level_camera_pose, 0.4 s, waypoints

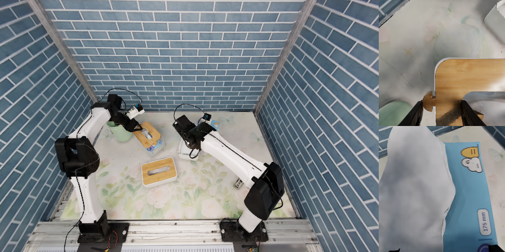R 71 584 414, 30 74 61, 90 0 -44, 74. L -295 660 548, 45 84 30, 66 -9 -75, 49. Camera 797, 1 77 64, 100 -1 0
R518646353530574561590500456074 L426665387545584530566491425049

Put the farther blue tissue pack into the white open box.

R501658356510575565599500485034 L427663387546583532566493425006
